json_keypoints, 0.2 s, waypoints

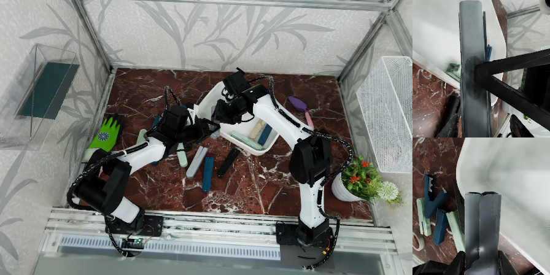R 386 27 142, 15 50 -85, 3 -87 -50, 30. L 335 40 143, 43 -78 -45, 1 -50 87, 51. Camera -134 45 950, 47 2 -88, 6 -100 1
{"right": {"points": [367.9, -32.4, 244.1, 385.6, 49.0, 154.2, 387.0, 5.9, 129.2]}, "left": {"points": [283.0, 133.8, 196.9, 335.2, 22.4, 173.7, 334.4, 57.7, 111.8]}}

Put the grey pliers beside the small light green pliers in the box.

{"right": {"points": [368.3, -33.8, 245.1, 386.9, 43.1, 152.7, 388.1, 7.9, 132.5]}, "left": {"points": [272.2, 152.2, 199.2, 323.7, 42.4, 168.1, 319.6, 80.9, 107.8]}}
